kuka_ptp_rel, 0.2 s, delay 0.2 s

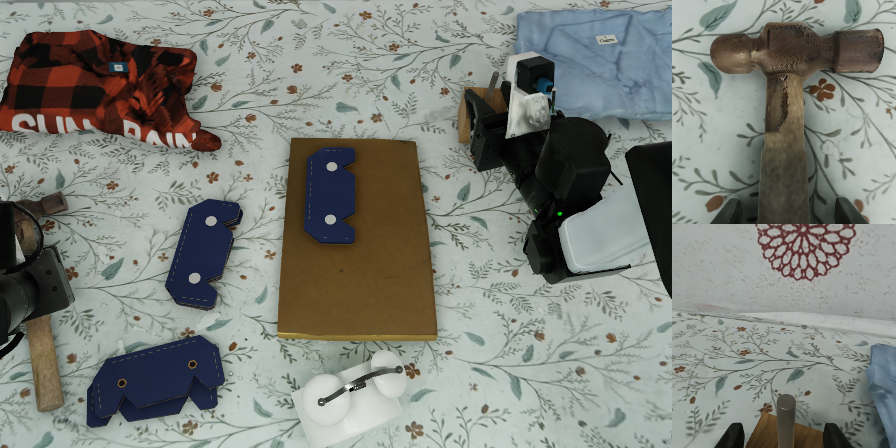R joints 8 129 51 70 -8 0, 524 -203 73, 95 28 -12, 28 -96 0, 45. L joints 1 81 26 -1 -12 -16, 299 342 17, 55 20 -81, 34 -94 0, 53. Camera 3 -1 696, 48 -1 -88, 0 -100 1

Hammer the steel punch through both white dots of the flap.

R: GRIP(45.3)
L: PTP_REL {A1 0.16, A2 0.06, A3 -0.04, A4 0.12, A5 0.51, A6 0.54}
L: GRIP(26.2)
